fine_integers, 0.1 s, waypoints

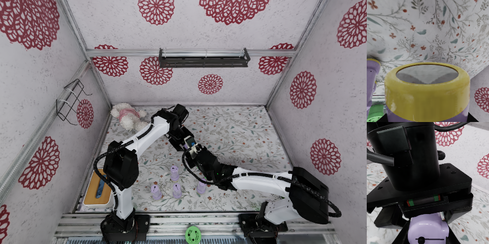R 285 24 206, 84 45 -30, 51 -84 17, 37. L 316 29 167, 0 -43 -90, 57 -74 35, 58. Camera -131 53 888, 64 -1 -77, -1 -100 0
28458,2405,20583,-22588,-7896,-17414,3718,31616,2904,16721,25842,8121,-1900,5830

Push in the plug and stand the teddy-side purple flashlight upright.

28114,1736,19065,-23052,-8219,-17177,0,31515,5182,21029,25790,8265,-1979,5890
